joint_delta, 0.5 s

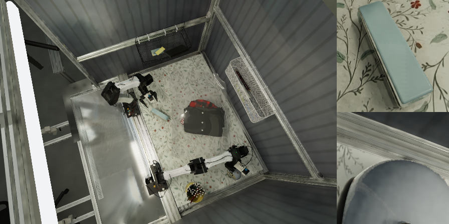R joints -5 156 151 -79 43 63, 518 -462 69, 1 -69 -73, -94 -25 22, 50. L joints 21 62 32 -69 49 102, 149 227 95, 17 -75 -64, -98 -22 0, 89. Camera 103 -252 1375, 11 27 -96, 93 -37 0

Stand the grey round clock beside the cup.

R501483480513502498459 L500500500500500500501
